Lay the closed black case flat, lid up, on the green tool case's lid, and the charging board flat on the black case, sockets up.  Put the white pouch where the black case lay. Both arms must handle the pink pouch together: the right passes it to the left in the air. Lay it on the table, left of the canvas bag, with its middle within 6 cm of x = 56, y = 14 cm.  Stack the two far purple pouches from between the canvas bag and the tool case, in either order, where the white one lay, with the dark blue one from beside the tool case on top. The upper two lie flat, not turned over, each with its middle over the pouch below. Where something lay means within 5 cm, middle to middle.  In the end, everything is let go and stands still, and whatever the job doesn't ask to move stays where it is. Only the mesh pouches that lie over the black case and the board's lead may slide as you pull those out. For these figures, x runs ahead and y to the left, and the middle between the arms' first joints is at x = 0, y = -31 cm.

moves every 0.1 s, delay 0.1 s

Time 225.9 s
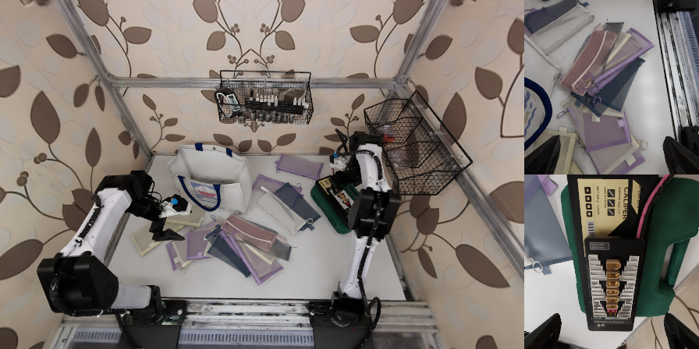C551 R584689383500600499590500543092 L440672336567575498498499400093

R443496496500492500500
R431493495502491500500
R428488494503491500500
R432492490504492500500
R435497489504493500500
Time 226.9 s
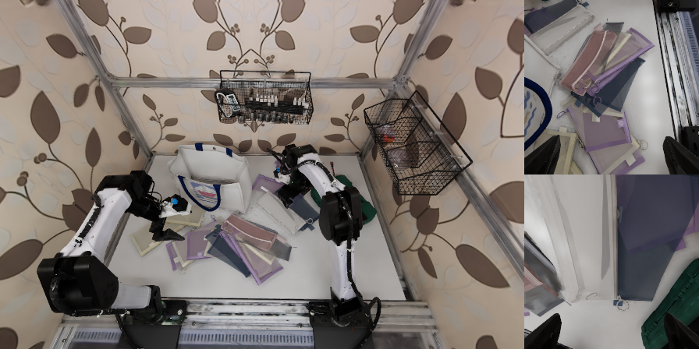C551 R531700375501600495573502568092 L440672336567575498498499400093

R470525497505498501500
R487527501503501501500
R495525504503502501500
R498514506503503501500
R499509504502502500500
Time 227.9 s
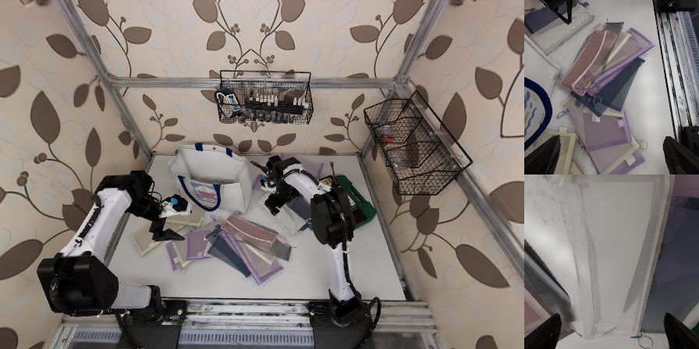C551 R522709374500600500572501569092 L440672336567575498498499400093

R502503499
R502503499
R502502499
hold
hold
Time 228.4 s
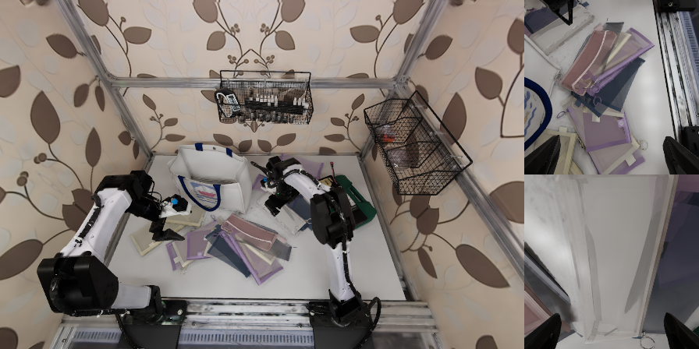C551 R523709374500600499572501569092 L440672336567575498498499400093

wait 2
R501505502
R501511504
R501516504500501500500
R501519504
R501518503
R500516504
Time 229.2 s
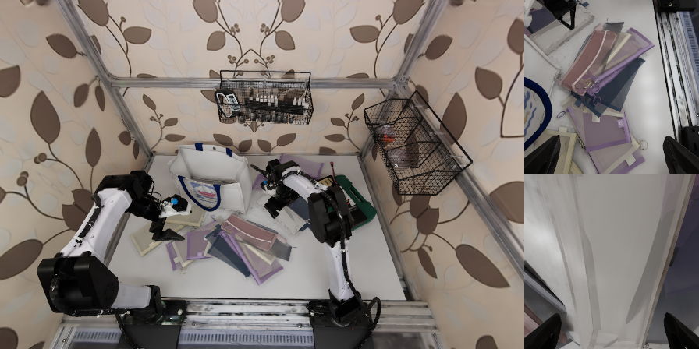C551 R523715374501600497573501569092 L440672336567575498498499400093

R500515504
R500516504
R501515503
R501515503
R500509504
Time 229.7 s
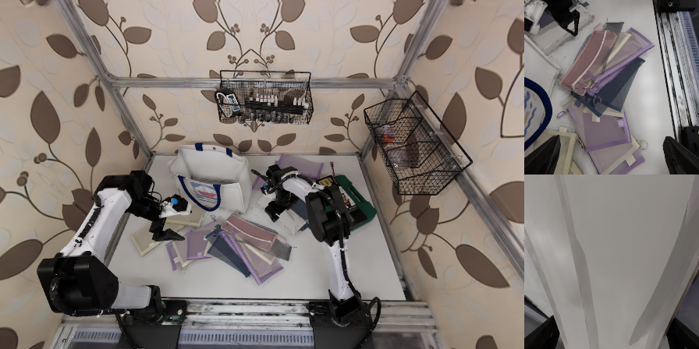C551 R523722373501600497573501569092 L440672336567575498498499400093

R500504504
R500502503
R501500502
hold
hold
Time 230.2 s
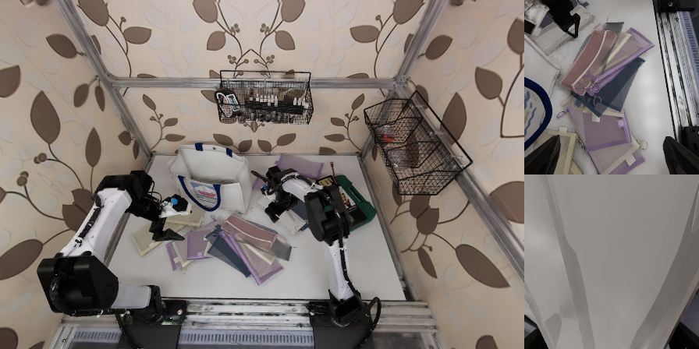C551 R523723374501600499573500569092 L440672336567575498498499400093

hold
R500500501500500501471
R500500501500500501471
R500500500500500501481
R500500500500500501484
R500500500500500501484
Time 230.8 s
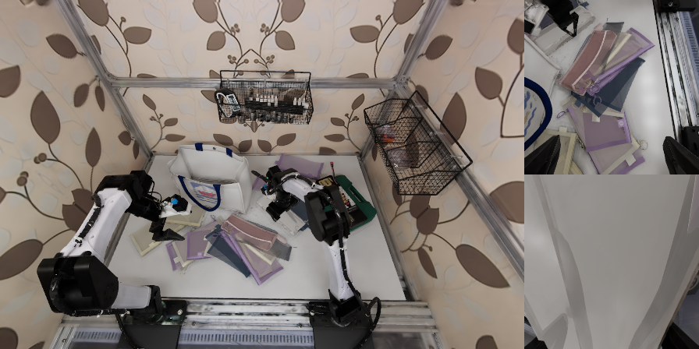C551 R523723374501600499573500568080 L440672336567575498498499400093

R499500500500500500484
R499499500
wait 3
R500494500
R500488500
R500477500
R499467500
R499454501
R500445501
R509445488502499501490
R517447475
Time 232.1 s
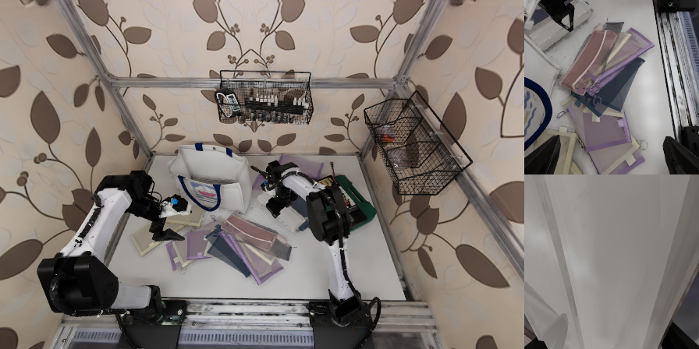C551 R523714375501600498573500568080 L440672336567575498498499400093

R528458459501497501490
R534472450501495501490
R537484447500494500490
R534489451502493501490
R532488457504493502490
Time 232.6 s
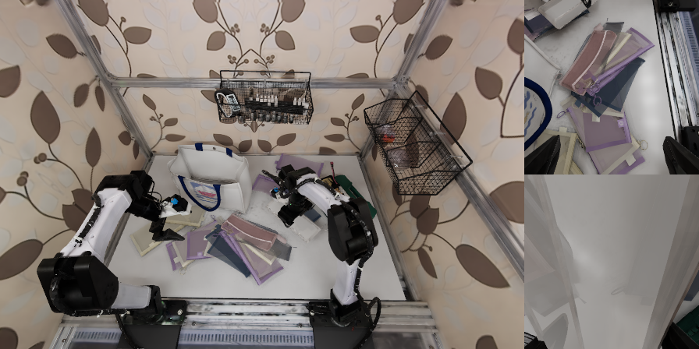C551 R537706354502600494571502570080 L440672336567575498498499400093

R531488459505493502490
R532488458505493502490
R532490457505492502490
R533492456504492502490
R532494455504492501490
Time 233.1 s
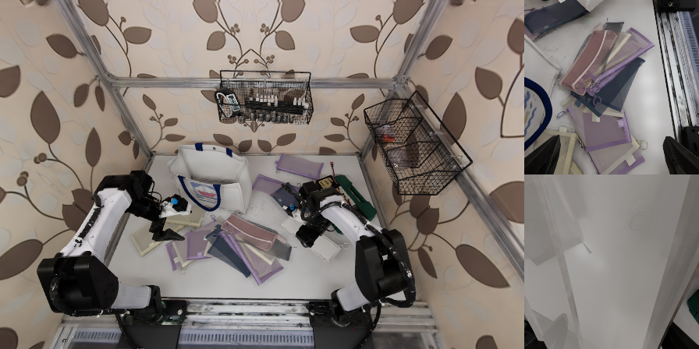C551 R551704335501600497568501573080 L440672336567575498498499400093

R526504462503492501490
R520513467501493500490
R512521479500494500490
R505524491501495500490
R501523500504496501490
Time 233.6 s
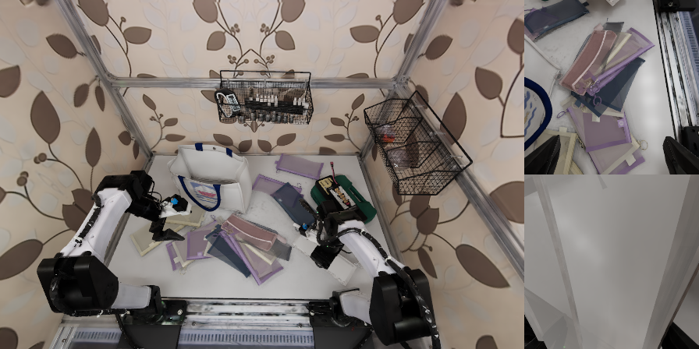C551 R559711321501600495564503576080 L440672336567575498498499400093

R500522504505497501490
R500519505504498501490
R499516505504498501490
R499514505504498501490
R499513503503499501490
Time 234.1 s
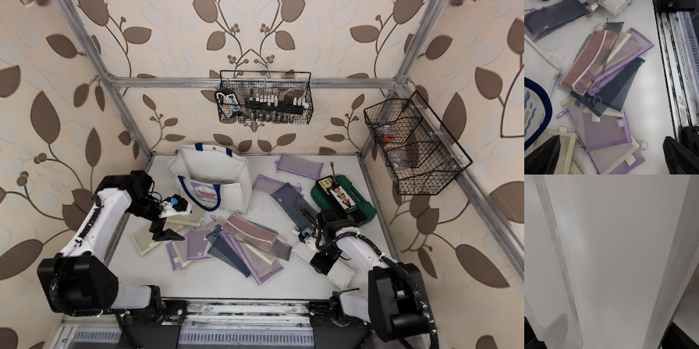C551 R559719321500600497563502577080 L440672336567575498498499400093

R499512502
R500511502
R500507502
R499503503
R499500503
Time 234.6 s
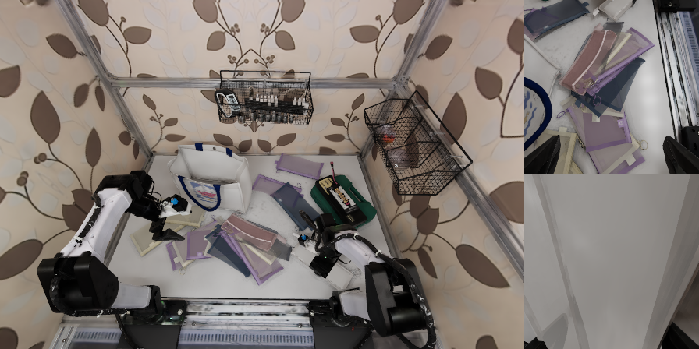C551 R559723320500600498564501577080 L440672336567575498498499400093

R499499502
R499499502
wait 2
R499499501501499500514
R499498501501499500514
R499498501501499500511
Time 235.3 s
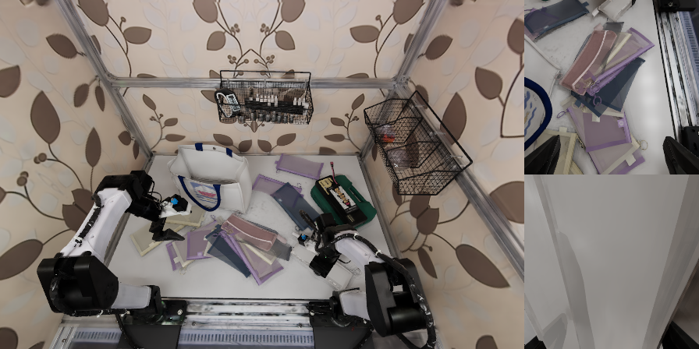C551 R559723321500600499563501578092 L440672336567575498498499400093

hold
R500493500
R500488500
R500482499
R500477500
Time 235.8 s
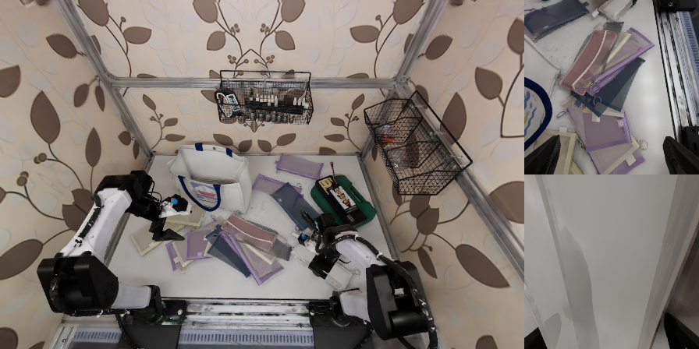C551 R559722321500600500563500578092 L440672336567575498498499400093

R500468501
R500461499
R500453497
R500449494
R487455497499499503500
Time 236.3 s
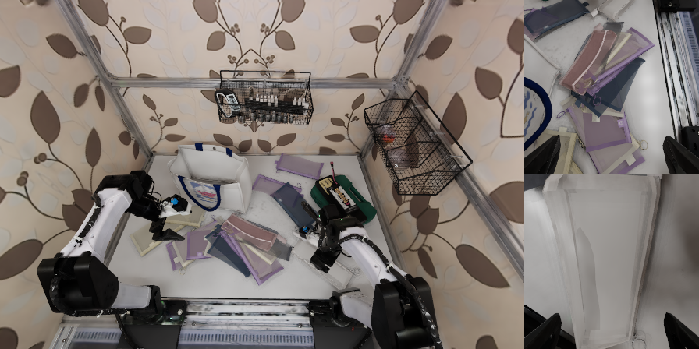C551 R559707324499600504563497578092 L440672336567575498498499400093

R474463500500497507500
R458477506502496511500
R449485513504496514500
R443490519506497516500
R439490526509498518500
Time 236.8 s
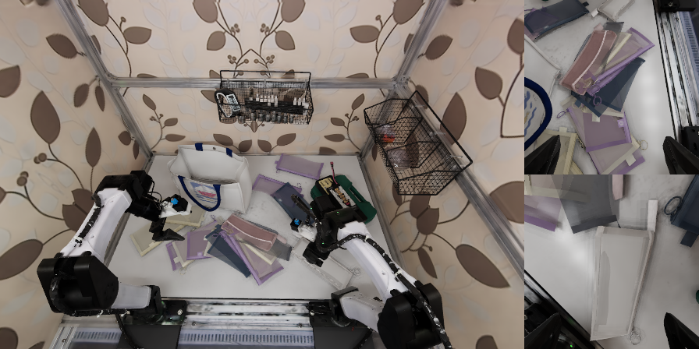C551 R545698326488599506555501584092 L440672336567575498498499400093

R438491531511499519500
R437491534512499519500
R440496533512499518500
R442500533511499518500
R447506531511500517500
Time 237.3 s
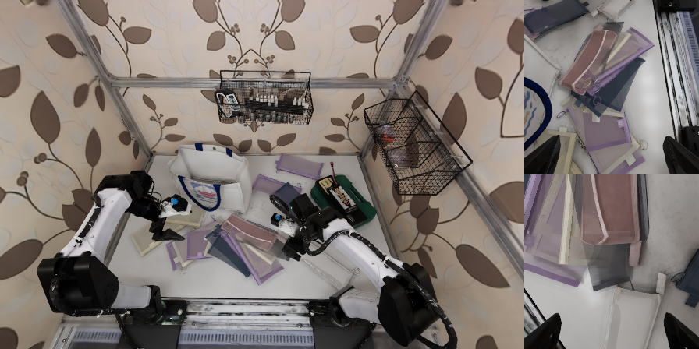C551 R525699334469594516549502587092 L440672336567575498498499400093

R452513527509500515500
R455517523508499514500
R455517523508499514500
R460512522508499513500
R464508520508499512500
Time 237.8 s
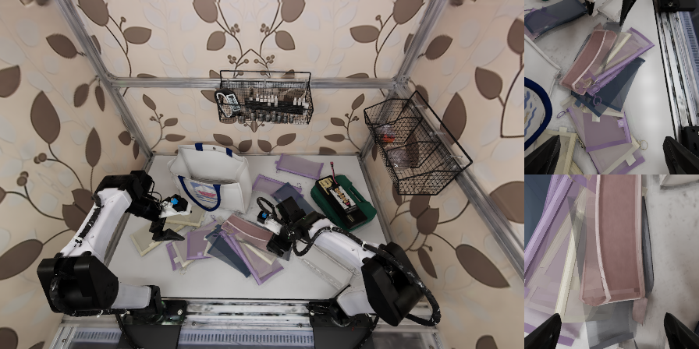C551 R511707340457588521546502589092 L440672336567575498498499400093

R474502515507500510500
R482499511505501507500
R488497507503501505500
R491498505501501504500
R492499503
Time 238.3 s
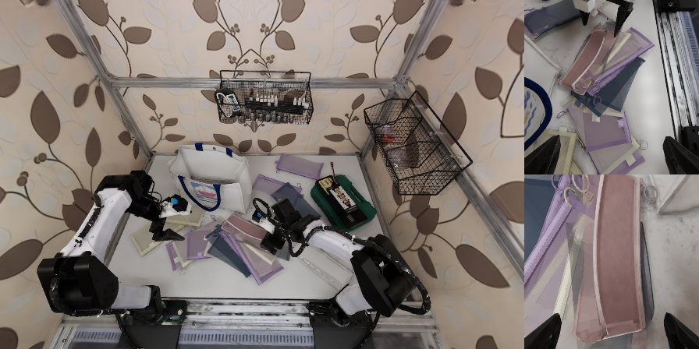C551 R506708343451584525546500589092 L440672336567575498498499400093

R493500502
R494500502
R496500501
R498500501
hold
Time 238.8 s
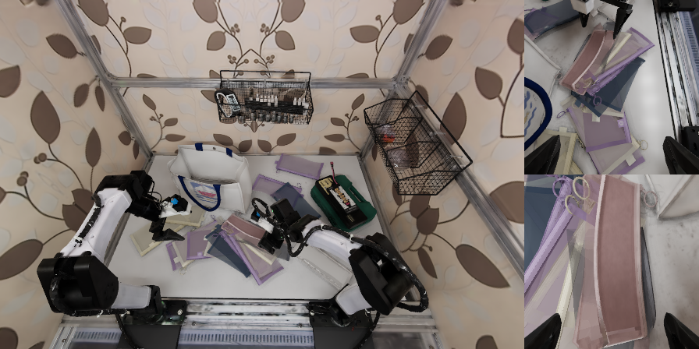C551 R504708344450583526547501589092 L440672336567575498498499400093

hold
hold
hold
R497504501
R494508502
R492513504
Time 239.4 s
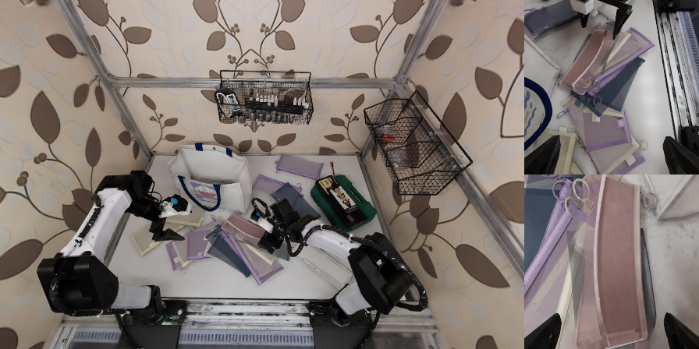C551 R503709344450583525546501589092 L440672336567575498498499400093

R491514505
R494514505
R497514504
R500514503
R501515502
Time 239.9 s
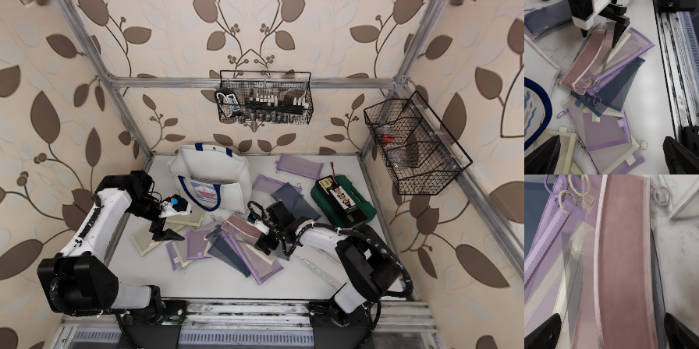C551 R501715345449583524546502589092 L440672336567575498498499400093

R501515502
R502515502
R502513502
R502512502
R502510501
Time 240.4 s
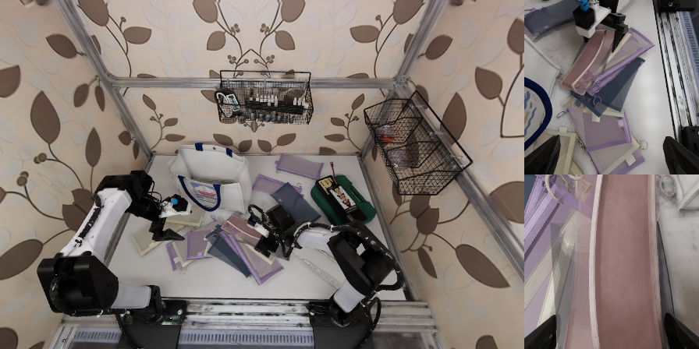C551 R500719345448582525546502589092 L440672336567575498498499400093

R504509499
R505509498500502497500
R506509497499502496500
R507509497499502496500
R508509497499501496500
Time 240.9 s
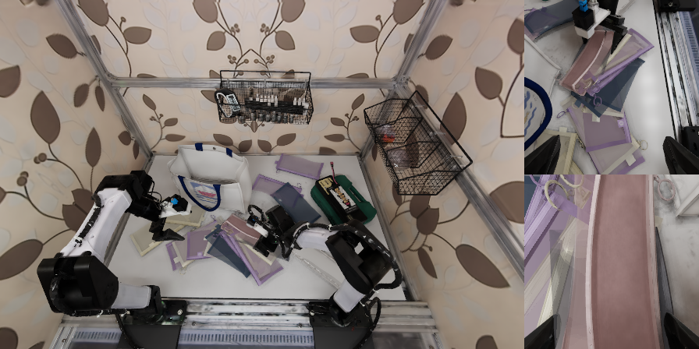C551 R499719346447581526546501589092 L440672336567575498498499400093

R508509498499501496500
R507508497499501496500
R507508497498501496500
R507507497498501496500
R507507497499501496500
R506507497499501497500
R506506497499501497500
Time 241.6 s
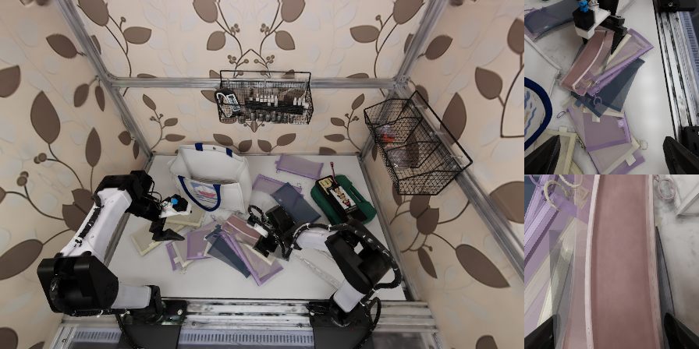C551 R499720346447580527546501589092 L440672336567575498498499400093

R506506498499501497500
R505505498499500497500
R505505498499500497500
R505505498499500497500
R505505498499500497500
R505505498499500497500
R505505498499500497500
R505505498499500497500
R505505498499500497500
R505504498499500497500
R505505498499500497500
R505504498499500497467
R505503498499500497467
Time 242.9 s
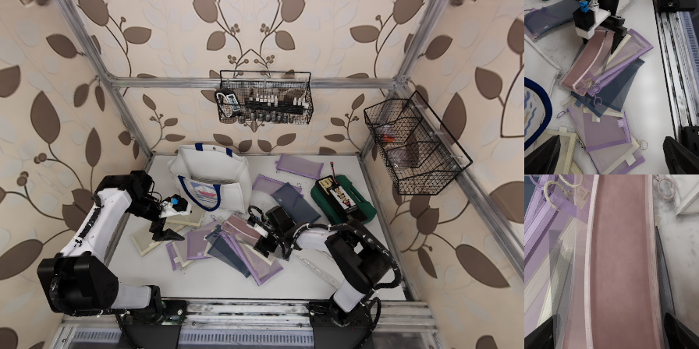C551 R499720346447580528547501588084 L440672336567575498498499400093

R505503496498500497476
R504503496498500497477
R504503496498500497477
R504503496498500498490
R504503496498500498490
R504503496498500498490
R504503496498500498490
R504503496498500498490
R504503496498500498490
R504503496498500498490
R504503496498500498490
R504503496498500498490
R504503496498500498490
R504503496498500498490
R504503496498500498490
R504500496498500498490
R504496497498500498490
R504491497498500498490
R504487497498500498490
R504479497
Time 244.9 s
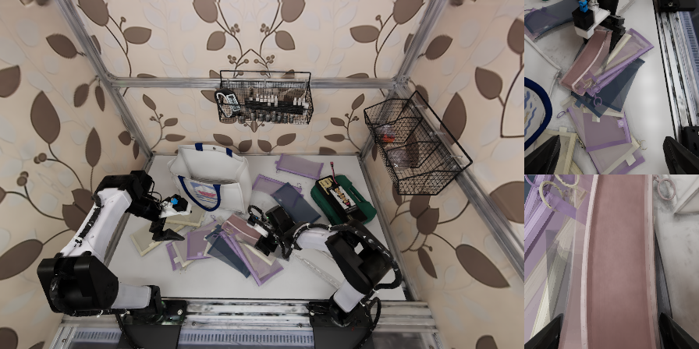C551 R500719346449581527548500588083 L440672336567575498498499400093

R503471498
R502462499
R498455502501498503490
R494452505503498506490
R490451508504497508490
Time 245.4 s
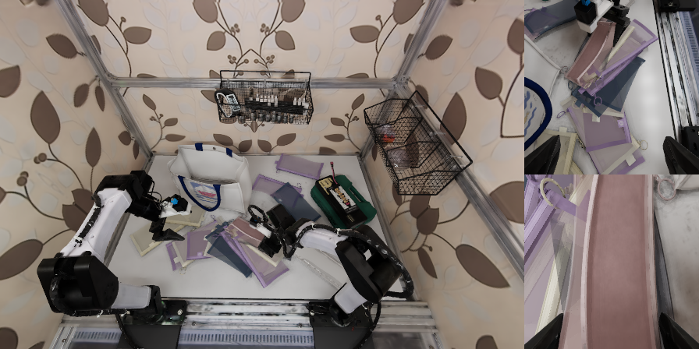C551 R506716342458588523549500587083 L440672336567575498498499400093

R486455510505498510490
R484459512506498512490
R482462514507498513490
R481463515508498514490
R479462516508498514490
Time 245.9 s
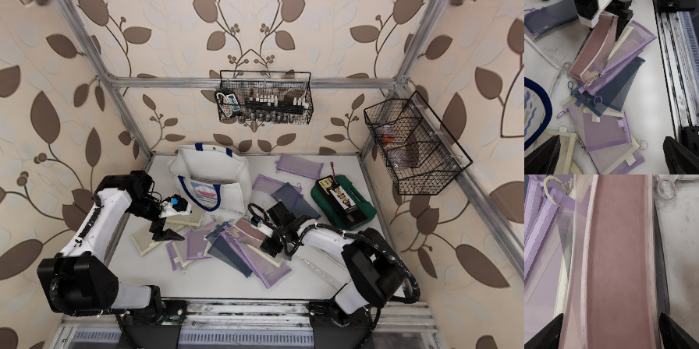C551 R508714341461590520548501587083 L440672336567575498498499400093

R479462516508498514490
R479464515508498513490
R482473511506498511490
R487485505503498508490
R493495502501498504490
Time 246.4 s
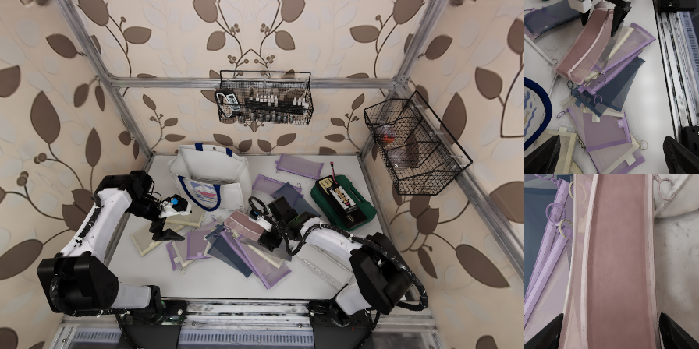C551 R503705344452584526547500588083 L440672336567575498498499400093

R496499501
R498500501
hold
hold
hold
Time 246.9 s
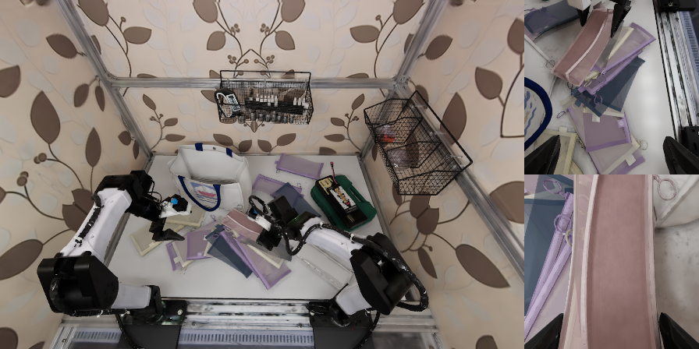C551 R502704345450582526547501589083 L440672336567575498498499400093

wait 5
R501502500
R502495499
R502489498
R502478494500498500490 L507499500
R503468490499495500490 L514499500
R502466485499488500490 L523498500501500499500
R500469480499482500490 L529497500
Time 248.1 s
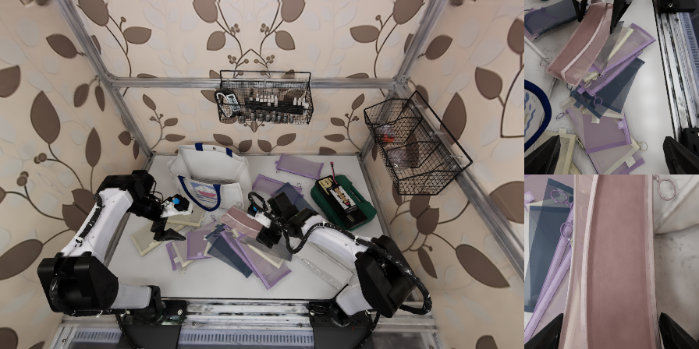C551 R501696345448582526543499590083 L443672336566575497497498400093

R499479476497478499490 L531496500501498497500
R500487474496476498490 L533494501501497496500
R499489474496475498490 L533494502501497496500
R497490475496474498490 L535494503501497495500
R498495476495477498490 L531493504501497495500
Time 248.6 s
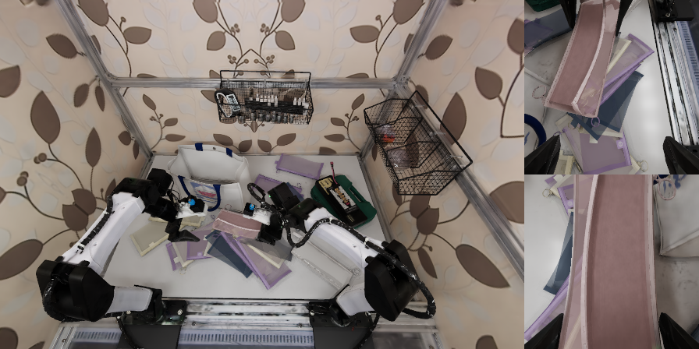C551 R499687341443581513518497598083 L455672335567574496495498400093

R500499478495481498490 L527494504501496495500
R502503481495488498490 L518494504502496496500
R503504485495493498490 L511495503502497497500
R502504489495496499490 L506494503502498497500
R502503491495497499490 L504495502503499498500
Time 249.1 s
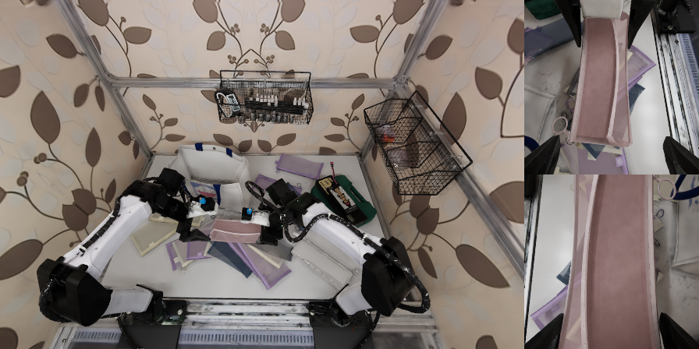C551 R498686337443582505503497600083 L461672336569573497498497400093

R501502491495498500490 L504495501503500498500
R501502491495498500490 L504496501503500498500
R501502493496499500490 L503496500502500498500
R501502495497499500490 L502498500
R501502497
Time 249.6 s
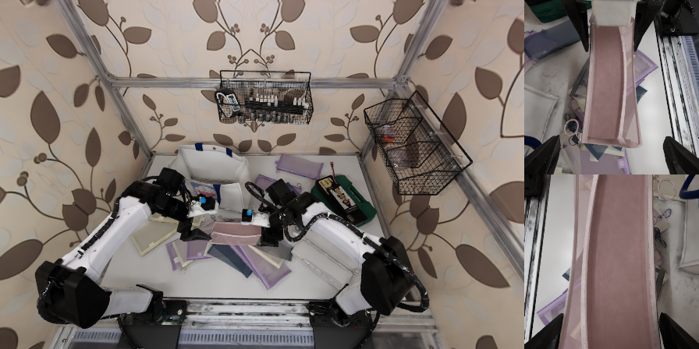C551 R498687335443582500501500600083 L461670336569572499499499400093

R501501499
hold
hold
hold
hold
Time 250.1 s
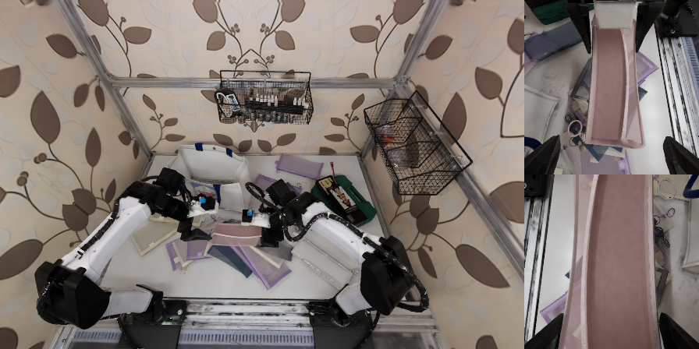C551 R499687335443582499501501600083 L462670336570571499499499400093

hold
L504503499
L509507499
L514510499
L516511501
L515511504
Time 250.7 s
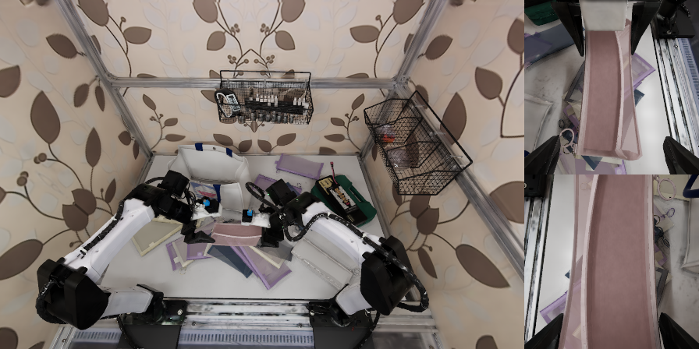C551 R499687335443582500501501600083 L466673334570571495497497400093

L513512506503498501500
L509513508504498501500
L507514509504497502500
L505515509504497502500
L505515509504497502500
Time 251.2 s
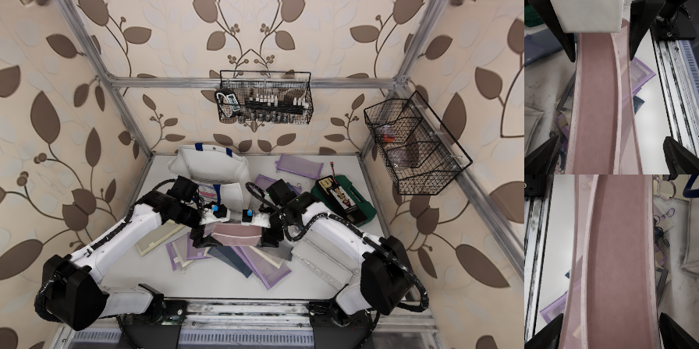C551 R499687335443582500501501600083 L471679333571570495496496400093

L505515509503497502500
L505515509503498502500
L505514509503498502500
L504515509503498503500
L502513509502498503500
